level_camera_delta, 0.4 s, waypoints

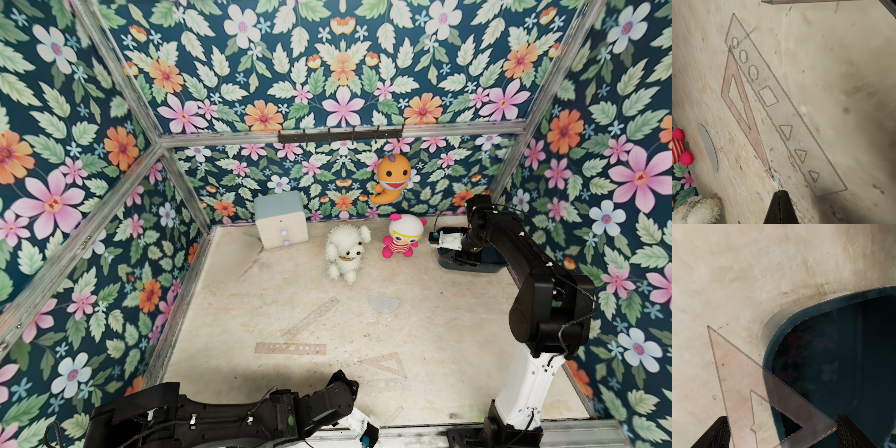R 376 705 526, 5 94 33, 28 -33 90, 63. L 25 781 174, 57 67 47, -46 74 -50, 0. Camera 824, -2 73 69, 100 3 0

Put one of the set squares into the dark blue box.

R564496578509483495459 L500499500500500500500
